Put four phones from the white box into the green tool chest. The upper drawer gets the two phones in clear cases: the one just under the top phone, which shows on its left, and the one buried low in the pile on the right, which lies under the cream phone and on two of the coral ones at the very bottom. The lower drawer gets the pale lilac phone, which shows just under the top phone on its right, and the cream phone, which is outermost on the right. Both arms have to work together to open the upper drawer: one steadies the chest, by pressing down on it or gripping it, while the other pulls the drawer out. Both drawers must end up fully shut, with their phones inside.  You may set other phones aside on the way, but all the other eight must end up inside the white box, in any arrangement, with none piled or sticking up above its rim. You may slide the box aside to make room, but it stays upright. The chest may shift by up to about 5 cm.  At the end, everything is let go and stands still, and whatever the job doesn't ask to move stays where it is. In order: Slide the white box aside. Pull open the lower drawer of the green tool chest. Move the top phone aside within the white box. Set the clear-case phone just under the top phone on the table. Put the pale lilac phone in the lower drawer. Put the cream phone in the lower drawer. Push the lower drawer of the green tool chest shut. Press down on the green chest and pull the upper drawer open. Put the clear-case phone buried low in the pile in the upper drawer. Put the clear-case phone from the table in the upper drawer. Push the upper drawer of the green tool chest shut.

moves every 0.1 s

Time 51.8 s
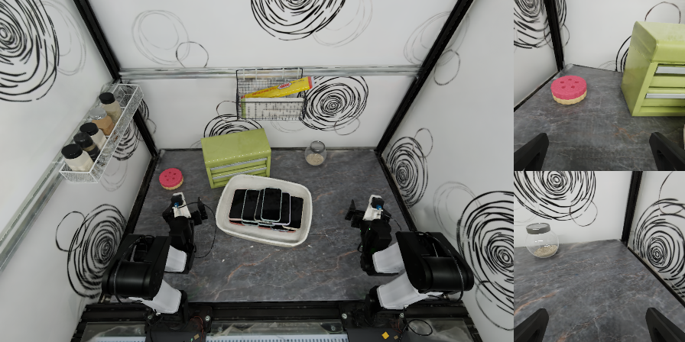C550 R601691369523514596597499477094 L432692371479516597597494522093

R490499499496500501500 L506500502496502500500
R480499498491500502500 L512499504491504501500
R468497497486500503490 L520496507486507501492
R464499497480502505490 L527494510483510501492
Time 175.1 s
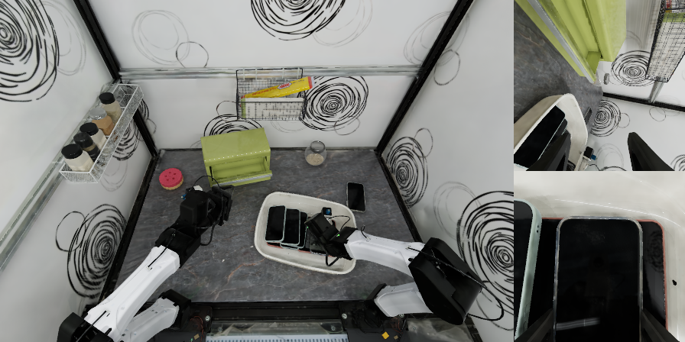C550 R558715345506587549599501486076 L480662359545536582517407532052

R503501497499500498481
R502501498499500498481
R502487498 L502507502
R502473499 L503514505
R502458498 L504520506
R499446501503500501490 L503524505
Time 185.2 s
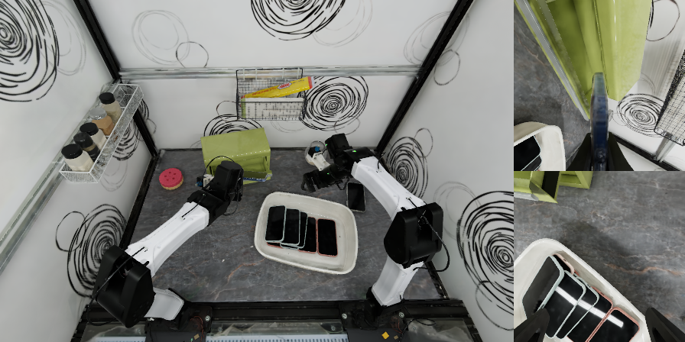C550 R552679381467590529589520542093 L484664380515554582502416555010

R540497507505516495500 L485510496487487506491
R541497508506516495500 L484512495486486507491
R549499508506518495500 L484511498484484507491
R542498506505516495500 L486510496487487507491
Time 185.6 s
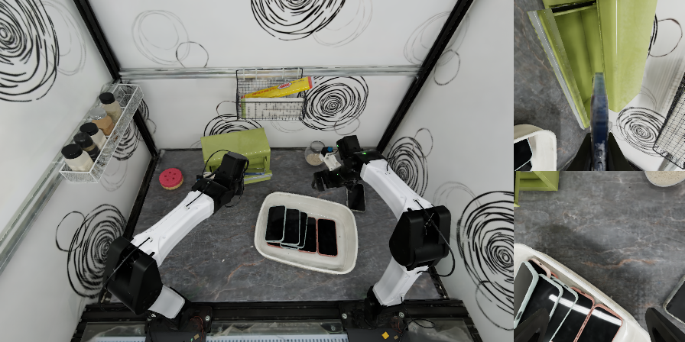C550 R563681383474590534594516530093 L482663383506561579495421561010

R541497507505516495500 L483514499487487508491
R542497508505516495500 L480519502486487509491
R548500508505518494500 L479521509485486510491
R542498505505516495500 L481519505488488509491
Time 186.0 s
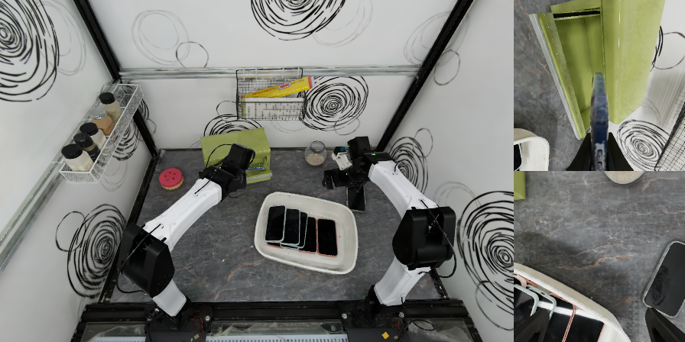C550 R575683386482591538598512517093 L482664387497567574491426566010

R541498505505516495500 L477521505490489509491
R542497506506516495500 L476523507491490509491
R549498507506519494500 L476524514492490509491
R541497505505516495500 L479521510493492508491
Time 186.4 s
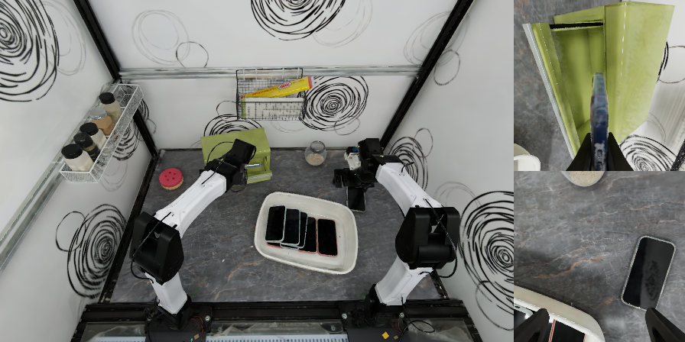C550 R586685389491590542600508505093 L479669393490570571488428569010

R540501504505516494500 L482516501494494508491
R540507504505516494500 L485509494495496507491
R547513504504518494500 L487505493496497506491
R540509504504515495500 L487505493496497506491
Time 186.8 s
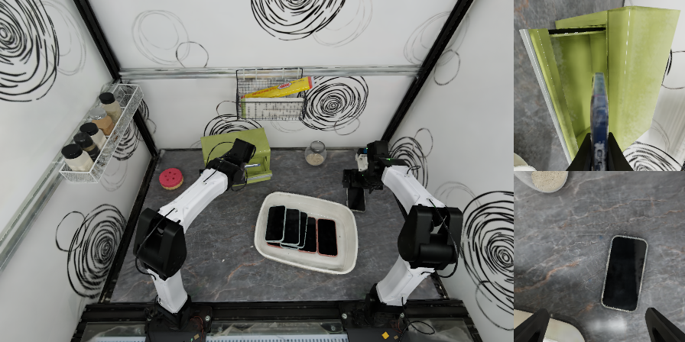C550 R597688390500589545600504492093 L478670394488570570488429569010

R532517503504513495500 L487505493496497506491
R523527501503510496500 L488506493496497505491
R521535498501510497500 L491505494496498504491
R521531500502510497500 L494503495497499503491
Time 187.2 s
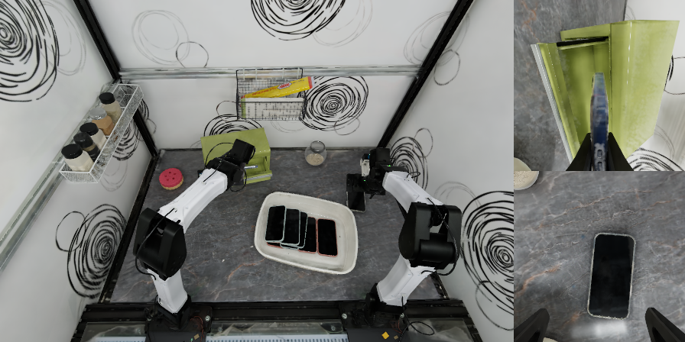C550 R602696390504589545599502486093 L476671392484572568489430571010

R518518503503508497500 L497502497
R514513503504507497500 L499501499
R511512501503506497500
R510515498502505498500
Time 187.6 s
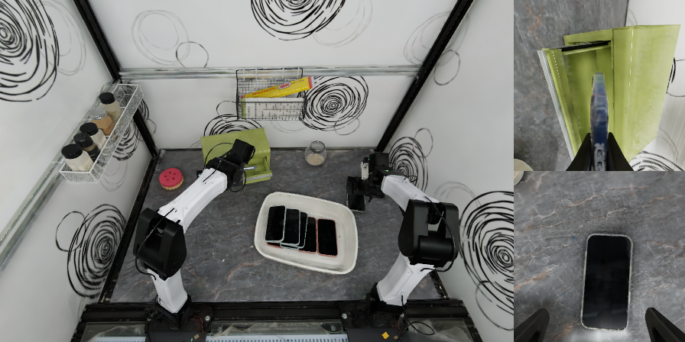C550 R603700391506588547599502484093 L475672392483572567490431572010

R509515497501505498500
R509513497501505498500
R509511498501505498500
R509511497501505498500
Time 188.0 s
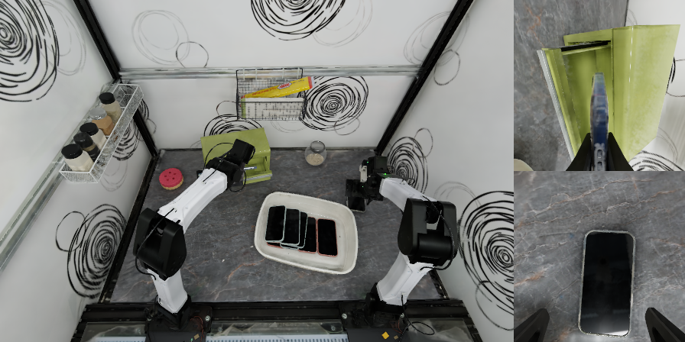C550 R603704391506588547599502484093 L475672392483572567490431572010

R509512496501505498500
R509511496500505498500
R509508497500505498500
R509505498501505498500
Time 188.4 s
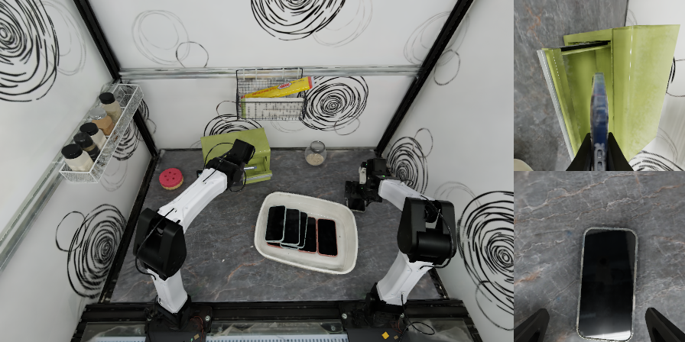C550 R603706391506588547599502484093 L475672392483572567490431572010

R509503497501505498500
R509503496500505498500
R508503495500505498500
R508503495500505498500
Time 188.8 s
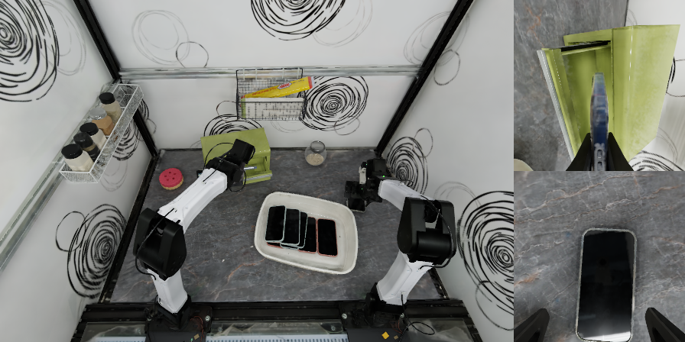C550 R604707391507588547598501483093 L475672392483572567490431572010

R507502496500504499500
R506499498501503499500
R504496501
R501497501
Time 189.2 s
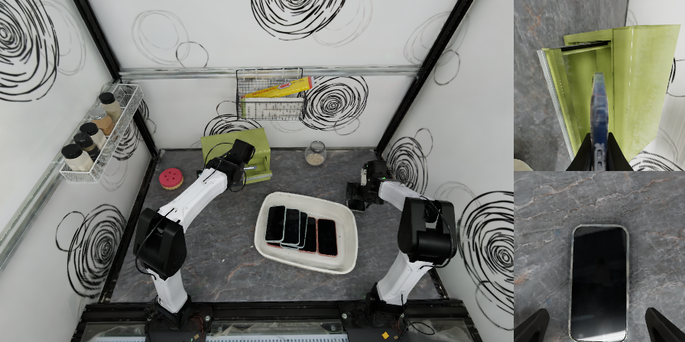C550 R606708390510588547598500479093 L475672392483572567490431572010

R500497500
R499497500
R499497500
R499496500
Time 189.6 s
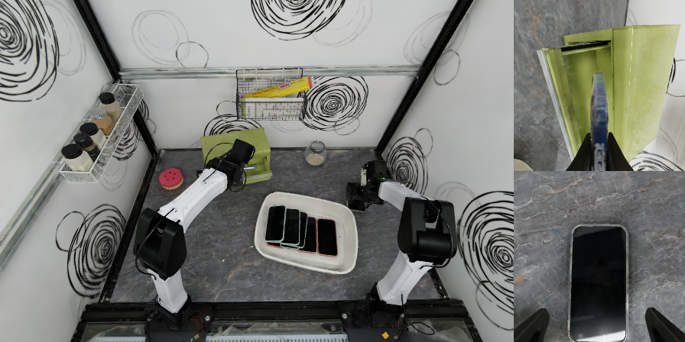C550 R606708390510588547598500479093 L475672392483572567490431572010

R499496501
R499497500
R499498500
hold
